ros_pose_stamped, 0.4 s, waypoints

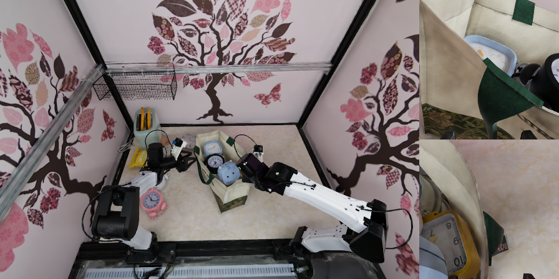R 263 -124 219, 65 -4 -76, -12 -99 -5, 48. L 371 139 178, 46 -83 -30, -81 -54 24, 47. Camera -116 60 891, 64 -1 -77, -2 -100 -1
right_pose: {position: {x: 0.2635, y: -0.1243, z: 0.2190}, orientation: {x: -0.937, y: 0.062, z: -0.344, w: 0.001}}
right_gripper: {position: 0.0475}
left_pose: {position: {x: 0.3711, y: 0.1392, z: 0.1776}, orientation: {x: 0.741, y: -0.317, z: 0.468, w: 0.363}}
left_gripper: {position: 0.0472}

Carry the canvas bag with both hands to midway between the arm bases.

right_pose: {position: {x: 0.2555, y: -0.1324, z: 0.2216}, orientation: {x: -0.947, y: 0.061, z: -0.313, w: -0.030}}
right_gripper: {position: 0.0477}
left_pose: {position: {x: 0.3233, y: 0.2063, z: 0.1521}, orientation: {x: 0.818, y: -0.215, z: 0.384, w: 0.370}}
left_gripper: {position: 0.0423}
